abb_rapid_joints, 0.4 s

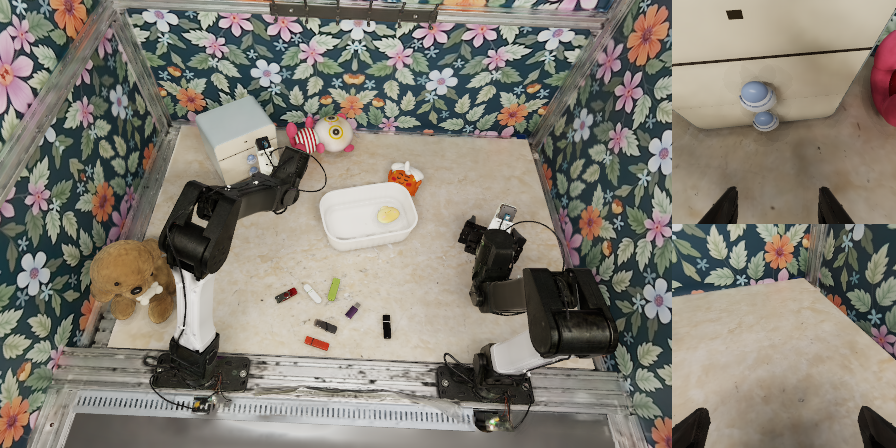R joints 3 83 14 52 21 8, 354 -353 98, 90 -32 -31, -34 -94 1, 92. L joints -22 114 72 -7 -38 -36, 489 217 86, 71 38 -59, 46 -89 -2, 50. Camera -197 30 944, 54 0 -84, 4 -100 2
T_ROB_R: MoveAbsJ [2.6,83.4,14.2,51.8,21.1,7.6], vmax, fine, tool0;
T_ROB_R: g_MoveTo 91.6;
T_ROB_L: MoveAbsJ [-22.3,113.8,72.0,-7.5,-38.2,-35.8], vmax, fine, tool0;
T_ROB_L: g_MoveTo 50.1;

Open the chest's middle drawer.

T_ROB_L: MoveAbsJ [-20.8,115.6,74.5,-7.4,-42.7,-38.1], vmax, fine, tool0;
T_ROB_L: g_MoveTo 49.4;
